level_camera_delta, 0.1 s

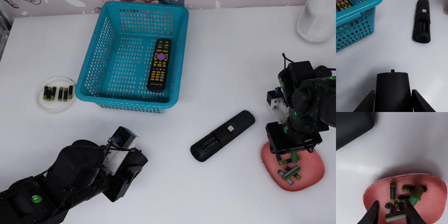R 252 673 259, 0 100 -1, 98 0 19, 35. L -112 643 215, 49 68 54, 74 -1 -67, 49. Camera 724, -3 88 47, 100 3 0

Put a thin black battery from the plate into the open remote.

R500500500500500500498 L501498501500500500497
